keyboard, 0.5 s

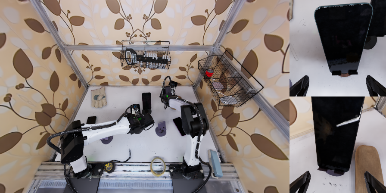R 209 706 593, 30 60 74, 91 5 -41, 92. L -70 668 344, -16 74 65, 99 9 14, 92. Camera 801, 0 77 64, 100 0 0

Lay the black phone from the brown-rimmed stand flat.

R> d1 r9 w4 i2 e1 L> f1
